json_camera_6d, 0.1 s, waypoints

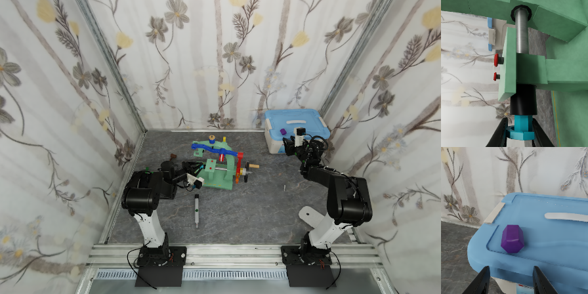R 356 -42 942, -28 -62 74, 96 -22 17, 43. L -105 99 936, 81 -34 48, -4 78 62, 24. Camera 897, 0 -63 -78
{"right": {"position": [0.356, -0.042, 0.942], "rotation": [-0.057, -0.755, -0.653, 0.960, -0.222, 0.172], "gripper": 0.043}, "left": {"position": [-0.105, 0.099, 0.936], "rotation": [0.591, 0.521, -0.616, -0.040, 0.782, 0.622], "gripper": 0.024}}

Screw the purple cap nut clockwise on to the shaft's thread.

{"right": {"position": [0.354, -0.053, 0.938], "rotation": [-0.045, -0.742, -0.669, 0.962, -0.213, 0.171], "gripper": 0.044}, "left": {"position": [-0.103, 0.100, 0.935], "rotation": [0.572, 0.527, -0.628, -0.040, 0.783, 0.621], "gripper": 0.011}}
